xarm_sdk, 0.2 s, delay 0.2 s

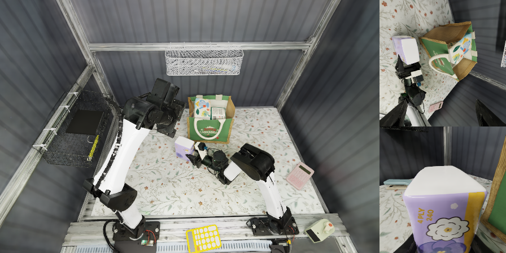R 359 59 73, 57 82 -5, 82 -57 -5, 49. L 325 107 383, 57 -30 -76, 66 -38 65, 85. Camera -124 68 881, 63 -1 -77, -3 -100 -1
right.set_servo_cartesian([359.3, 59.1, 73.3, -136.4, -85.9, 11.6])
right.set_gripper_position(460)
left.set_servo_cartesian([324.7, 106.9, 383.0, 139.8, -0.9, 61.1])
left.set_gripper_position(799)

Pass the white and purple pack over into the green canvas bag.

right.set_servo_cartesian([331.3, 44.9, 220.1, 15.5, -77.4, -130.6])
right.set_gripper_position(59)
left.set_servo_cartesian([323.7, 107.9, 383.3, 139.7, -1.0, 61.1])
left.set_gripper_position(797)
